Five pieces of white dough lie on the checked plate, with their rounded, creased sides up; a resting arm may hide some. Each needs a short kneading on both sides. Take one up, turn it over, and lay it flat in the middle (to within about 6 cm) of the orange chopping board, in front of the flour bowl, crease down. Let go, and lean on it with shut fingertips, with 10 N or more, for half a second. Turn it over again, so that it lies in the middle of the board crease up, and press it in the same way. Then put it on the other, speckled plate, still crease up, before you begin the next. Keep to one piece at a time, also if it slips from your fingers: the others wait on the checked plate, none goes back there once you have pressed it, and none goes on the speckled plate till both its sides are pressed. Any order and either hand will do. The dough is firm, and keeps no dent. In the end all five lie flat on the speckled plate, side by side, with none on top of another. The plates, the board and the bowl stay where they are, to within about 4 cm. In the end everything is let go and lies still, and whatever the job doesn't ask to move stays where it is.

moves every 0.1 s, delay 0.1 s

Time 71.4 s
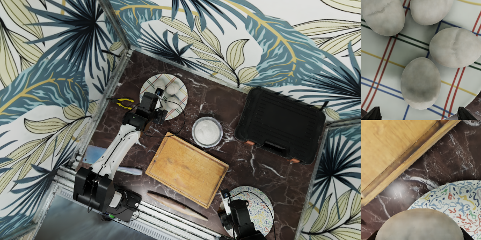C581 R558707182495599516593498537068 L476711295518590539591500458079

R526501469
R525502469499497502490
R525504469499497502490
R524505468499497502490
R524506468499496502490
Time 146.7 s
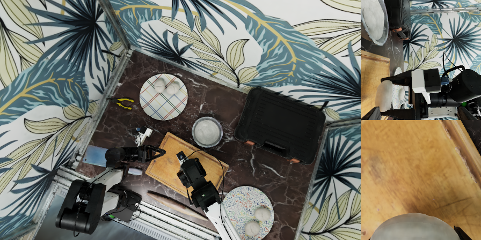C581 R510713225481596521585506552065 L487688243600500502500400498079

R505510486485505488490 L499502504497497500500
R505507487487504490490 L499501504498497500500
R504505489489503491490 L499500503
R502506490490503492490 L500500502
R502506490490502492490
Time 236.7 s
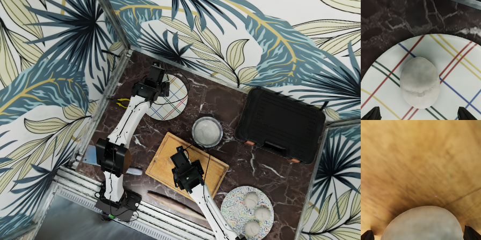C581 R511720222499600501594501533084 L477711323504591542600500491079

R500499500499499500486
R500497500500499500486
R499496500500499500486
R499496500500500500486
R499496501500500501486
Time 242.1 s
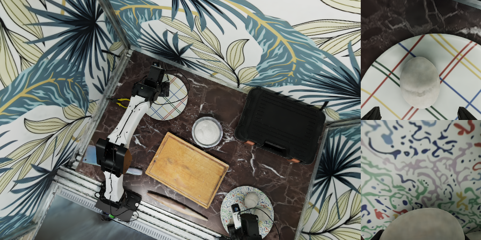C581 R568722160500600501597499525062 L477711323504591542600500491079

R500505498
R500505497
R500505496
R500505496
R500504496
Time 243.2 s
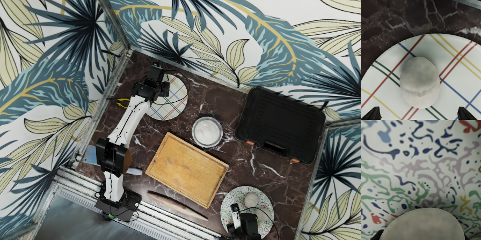C581 R568723160500600501597499525064 L477711323504591542600500491079

R500490499500500500513 L502512508
R500481499 L503515509
R500480500 L503515509
R500478501 L503521511
R500481499 L503524513
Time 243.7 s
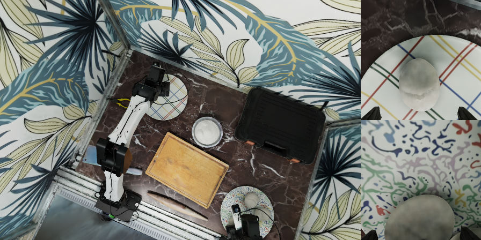C581 R568720160500600502597499525078 L477712324504590542600500491079

R500482497 L503525514
R500485499 L502521511
R499486499 L501518510
R499487499 L501516510
R500486500 L501517511
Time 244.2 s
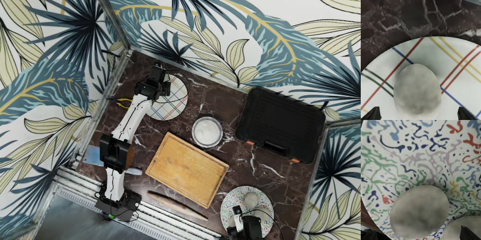C581 R568716160500600500597500525078 L478716326504591542600500491079

R500485500 L501520511
R500485500 L500521511
R499487500 L500519510
R499490500 L500515508
R500492500 L499512508
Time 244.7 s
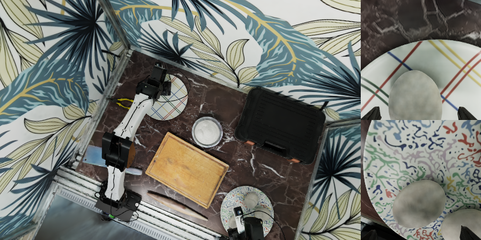C581 R568713160500600500597500525078 L478720327504591542600500491079

R500493500 L499511507
R500493501 L499511507
R499493502 L499512507
R500494502 L498511505
R500497501 L498507502
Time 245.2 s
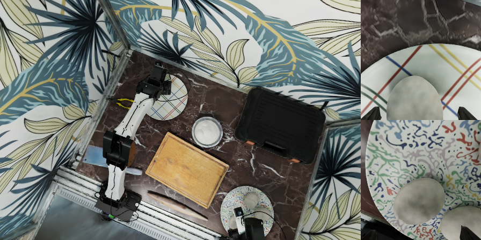C581 R568711160500600501597500525078 L478721328504590543600499491079

L500502501
hold
L501499501
L501500500
hold
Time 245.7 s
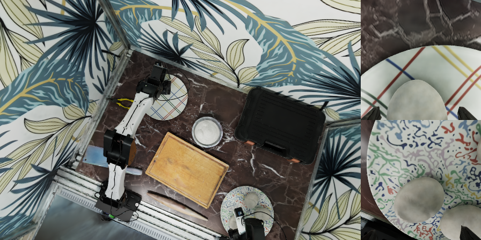C581 R568711160500600500597500525078 L478722329504591542600499491079

hold
R498496506504499503513 L500501499500500500493
R495492511507497505513 L501500499500500500493
R493489515511496507508 L501501499500500500486
R491487518512494509500 L500501498499500500486
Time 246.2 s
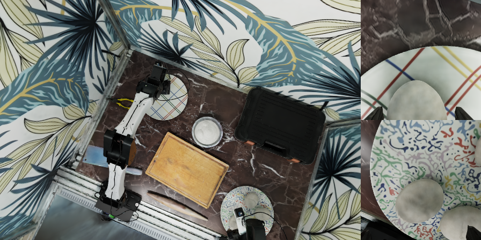C581 R567710161499600504597500526090 L478722329504590543600499491071

R491488519513494509500 L500501498499500500486
R490488520513493510500 L500501498499500500486
R489488521514492510500 L500486498498502496486
R488487522514492510500 L500472498496503491486
R488487524515492510500 L504462490494504487486
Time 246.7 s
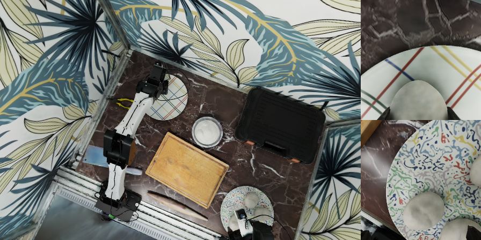C581 R565705166489598516595506530090 L478722329506591541599498490051

R488486524516492510500 L508454484495505485486
R488486525516492510500 L514457472494505484486
R487486525516492510500 L519451465495506482493
R487486526516492510500 L523448462497506481493
R487485526517492510500 L525449462498505480493
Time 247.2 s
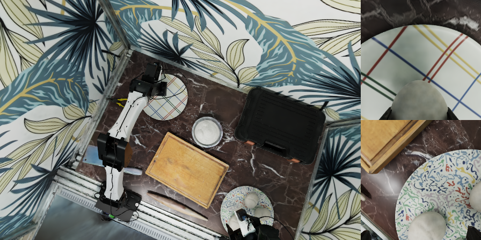C581 R562701172478593530592510537090 L481715321522593530597481486049

R488485526517492510500 L526456462497504480490
R487486526517492510500 L526461463497504480490
R487487526517492510500 L529464463497504479490
R487488525517492510500 L531464461498504479490
R487490524517492510500 L532463461498504478490
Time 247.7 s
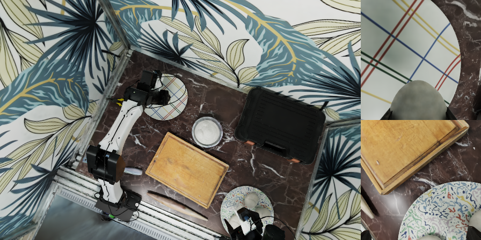C581 R559696180466583544588513545090 L488707305542589519590460484047

R487492523516492510500 L532462462499504478490
R487492523516491510500 L532463463499504478490
R487491524517492510500 L531464463499504478490
R487490524517492510500 L531466462498505477490
R487491524517492510500 L531467462498505477490
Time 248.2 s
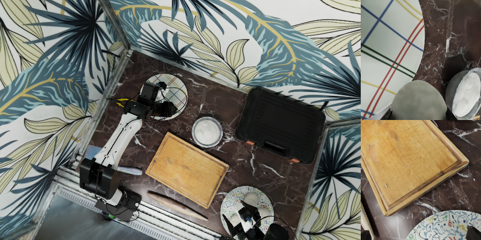C581 R555693187455571554584513553090 L496703289560579511580442484047

R487491525517492510500 L531467461498505477490
R488491525517492510500 L531467461498505477490
R488491524517492510500 L531467461498505477490
R488490524518493511500 L531467461498505476490
R488490523518493511500 L530467461497505476490
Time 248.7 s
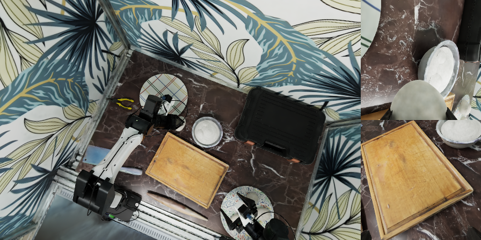C581 R552692194445559559579513560090 L504701275573568503568428486047

R488490523518493511500 L530467461497505476490
R488487524519493510500 L530466462498505476490
R488487523519493510500 L529466462498505476490
R488488522519493510500 L529466462498506475490
R489487521519493510500 L528465462498506475490
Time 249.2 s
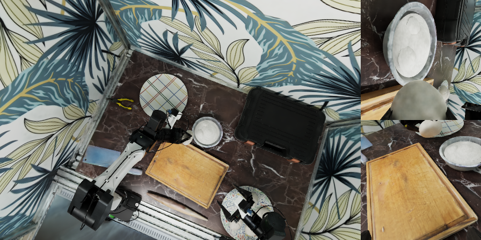C581 R549691202437544564575513565090 L513700258585552494551415491047

R488487521519492510500 L528465462498506475490
R487486520520492509500 L527464462499506475490
R486487518521492509500 L527462462499505474490
R486486516521492509500 L526461463499505474490
R487485516521492509500 L525461463499505473490
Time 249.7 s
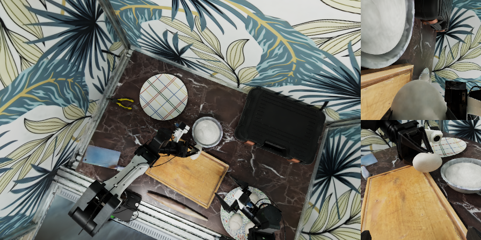C581 R546692211429525565569512571090 L523698241594531485531405497047

R487484516522492508500 L525463463499505474490
R488484511521493507500 L520469469499504477490
R489483507519494506500 L515471475499503480490
R491482504518495505500 L511471483501501482490
R492484503516495504500 L510472484501500483490
